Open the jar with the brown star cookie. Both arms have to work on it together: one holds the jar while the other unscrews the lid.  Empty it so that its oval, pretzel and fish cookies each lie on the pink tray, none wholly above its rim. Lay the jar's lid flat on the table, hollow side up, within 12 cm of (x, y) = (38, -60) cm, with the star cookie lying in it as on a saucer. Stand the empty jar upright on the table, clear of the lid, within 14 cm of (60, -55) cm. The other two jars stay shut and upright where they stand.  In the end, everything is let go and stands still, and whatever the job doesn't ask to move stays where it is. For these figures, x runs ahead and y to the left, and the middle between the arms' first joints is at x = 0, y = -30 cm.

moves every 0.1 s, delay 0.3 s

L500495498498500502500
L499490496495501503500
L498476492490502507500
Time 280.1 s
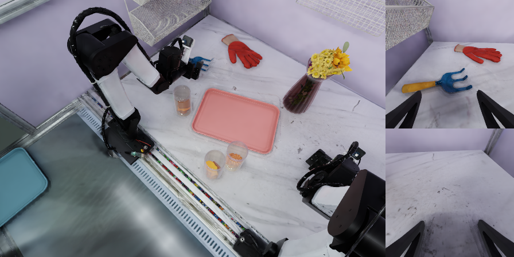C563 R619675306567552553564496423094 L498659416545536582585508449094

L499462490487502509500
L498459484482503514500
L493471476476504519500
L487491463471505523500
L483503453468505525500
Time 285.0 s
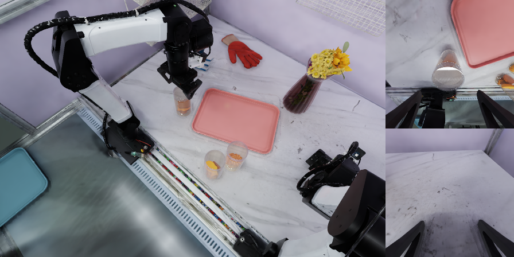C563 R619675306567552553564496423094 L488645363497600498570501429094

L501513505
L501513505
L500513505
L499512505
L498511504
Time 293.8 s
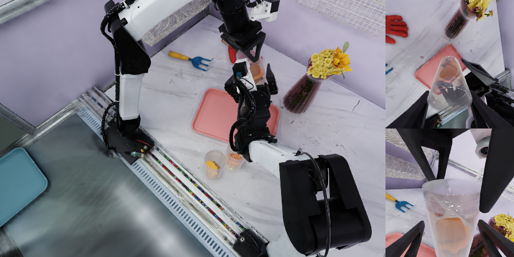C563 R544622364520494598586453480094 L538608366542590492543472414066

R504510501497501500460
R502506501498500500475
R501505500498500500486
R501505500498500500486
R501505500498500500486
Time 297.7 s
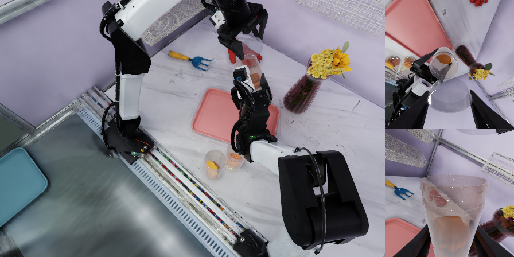C563 R546632364521506597585449484064 L538602365548587491571467562066

R502479500510499502490 L493511502498497507490
R501476500510499502490 L493511503498497506490
R501477500510499502490 L493510503498497506490
R501477500510499502490 L494510503498497506490
R501478500510499502490 L494510503498497506490
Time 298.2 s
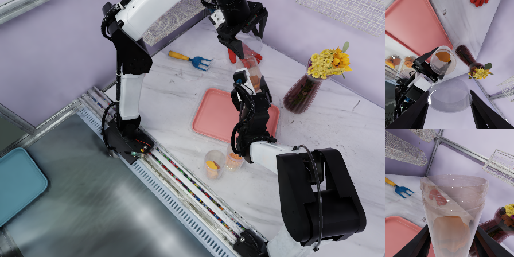C563 R547634364521506598585449485064 L538602365548587491571467562066

R501482500508500501490 L496508503498497505490
R500487500506500501490 L497505503499498503490
R499492500503500501490 L499502503
R500496500 L499498502
L500498501
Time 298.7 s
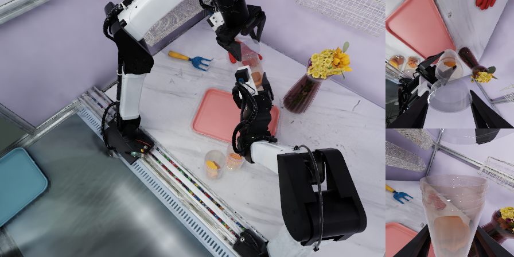C563 R547630364520499598586452482064 L536605365543590489572473564066

hold
L501498500
L501498500
L501498500
hold
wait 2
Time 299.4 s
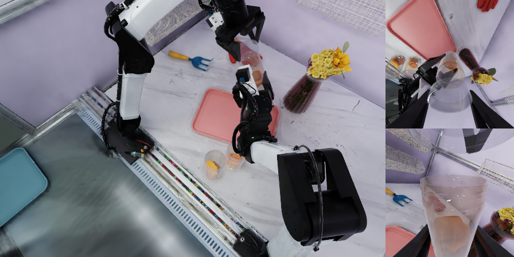C563 R547629364520498598586453481064 L536604365543590489571473565066

hold
R499501498497501499490 L500500501502501499490
R499504497495502498490 L500500501505503498490
R499509493489504494490 L499500503510506496490
R500514490485505491490 L498497504515510494490
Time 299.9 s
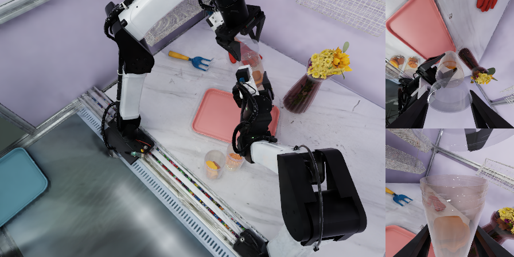C563 R547630364520499598586452482064 L536604365543590490571473565066

R500520486480507489490 L497490505520513491490
R499526484476508487490 L499486506524515488490
R499531483473509486490 L501487506525516488490
R501532483472509485490 L503489507526517488490
R502530485472509485490 L505489508527517488490
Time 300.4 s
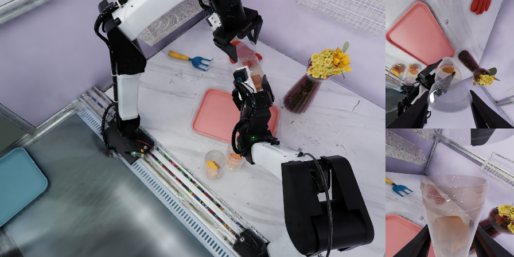C563 R547633361525512596581444486064 L534606367545589497576464554066

R502527486473510484490 L505489509527517488490
R500526486473510484490 L505487508527517487490
R500528487473509484490 L506485508527517487490
R500533487472509484490 L506485508528517487490
R501541486470510483490 L507484508528518486490
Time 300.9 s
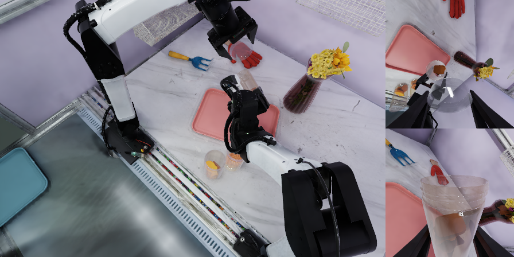C563 R546643356537536586570429500064 L533607369553584511580447527067

R501546484468510482490 L507484507528518486490
R501545482468510483490 L507483508528517486490
R503539482469509483490 L507481508528517486490
R505535482470508482490 L507481508528517486490
R508528485472503481490 L506481509528517486490
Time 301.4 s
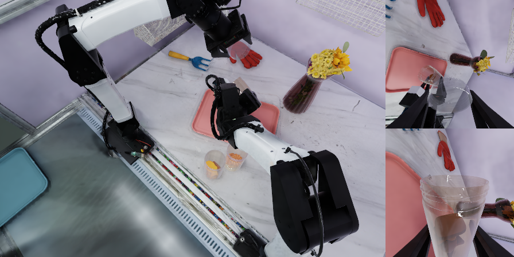C563 R543652354550552570559421517064 L532607371563575520577436495067

R510523488473498479490 L505480510528516485490
R513516491474492479490 L505479509528516485490
R514510495475488478490 L506478507528517485490
R516506496478487480490 L506477506527518485490
R520504496479488481490 L506478505527519485490
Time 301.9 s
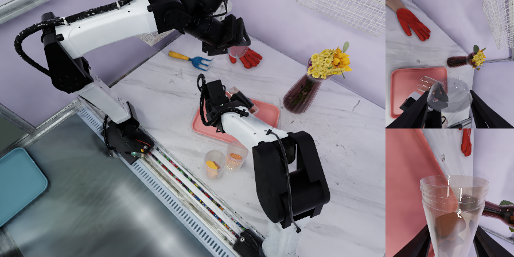C563 R544659353559559554546420538064 L532607374573563526568436463067

R525502494481489483490 L506478503528519484490
R525500492483490484490 L506478501528519484490
R524499490485490486490 L508478500528519484490
R523496489486490487490 L509477500528519484490
R521491491487490488490 L509478499529520484490
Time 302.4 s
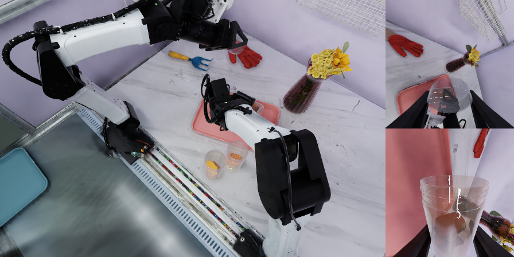C563 R550659353562559552525423559064 L531608377583549526553445436067

R520490492488489489490 L508479498529520484490
R519492492487489489490 L507479497529520483490
R519495490486489489490 L507479496529520483490
R519496491486489489490 L507480495529520483490
R518497491486489489490 L507482495530520484490
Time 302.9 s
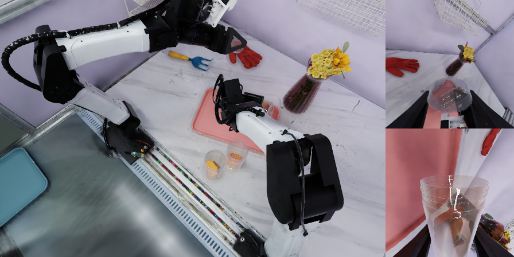C563 R558657351563558551510429569064 L533608380592535519533460415067

R518496491486489489490 L507485495529519485490
R517496492486488489490 L506486494528518486490
R517497491485488489490 L505486493523516487490
R516498491484488489490 L503486493520513488490
R515499491484488489490 L501488493514509491490
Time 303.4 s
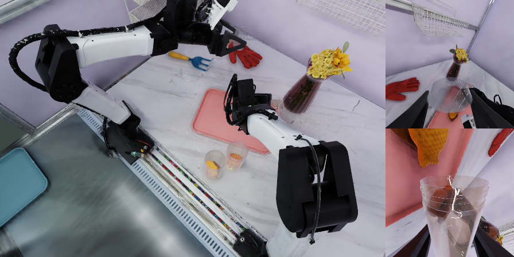C563 R565655349563558551494438578064 L535607381597521508512483402067

R513500491485489489490 L500490493511506493490
R510501491487490491490 L500491494508505494490
R509501492488491492490 L499493495506503495490
R509501492489492492490 L499494496505503496490
R510501492489492492490 L499495496504502496490
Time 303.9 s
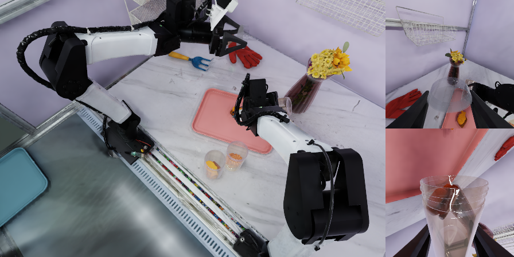C563 R570653348563558551479449584064 L536605381599515501502495400067

R509502492489493493490 L499495497504502497490
R507502492490493493490 L499496498503501497490
R505503493492495495490 L499496499
R503503493494496496490 L499497499
R502503494495498497490 L499498500
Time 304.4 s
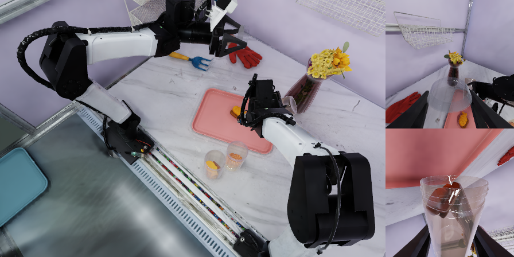C563 R574652347563558552469458585064 L536604380599512499500499400067

R502504494495499498490
R502504494495499498490
R502504494495499498490
R502504494496499498490
R502503494496500499490
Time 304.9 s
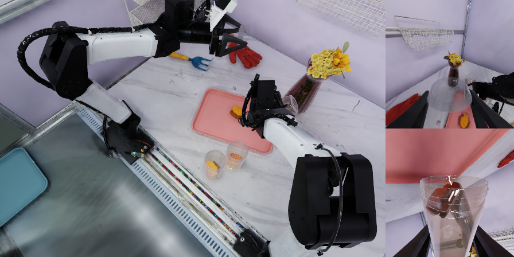C563 R574652347563558552466460585064 L536604380599511499499500400067

R501503495
R501501497
hold
hold
hold
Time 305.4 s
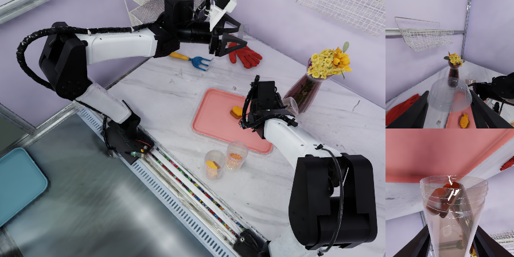C563 R574653346563559550465464586064 L536603380599511499499500400067

R500498501
hold
R501498501
R501498501
R500498501
R500498501
R499497502504501497490
R497495502508502495490
R493493503512503491490
R489493503515504488490
R485491507512505485490
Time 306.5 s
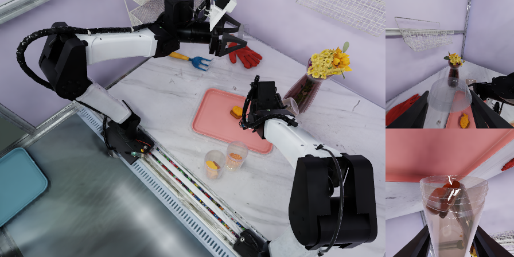C563 R575652346565557550465463586064 L536603380599511499499500400067

R486490508508507485490
R492494507504507488490
R494502506499507488490
R494504506497507489490
R491504507496507488490
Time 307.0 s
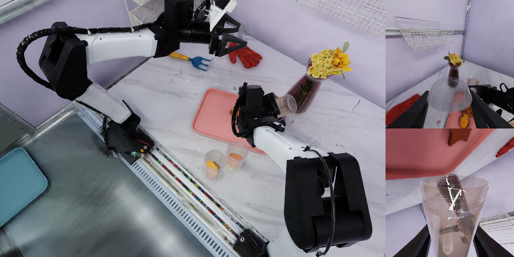C563 R570648347574540553463458583064 L536603380599511499499500400067

R491506505495505490490
R492508502494505490490
R493509501493506489490
R494510501494504492490
R494511501495503494490
